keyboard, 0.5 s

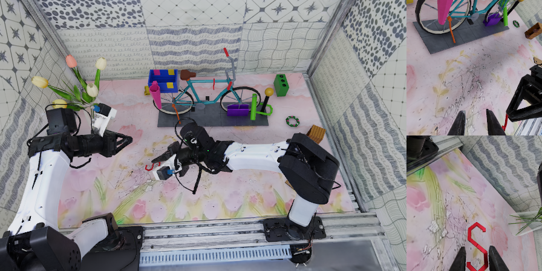R -156 703 310, -90 42 -6, -35 -65 68, 21. L -252 643 370, 64 60 48, 76 -42 -49, 20. Camera 858, -1 86 51, 100 1 0

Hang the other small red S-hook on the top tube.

R> d35 r12 w61 i7 q8 l2 x21 L> d26 f21 w1 k7 e11 l3 x1
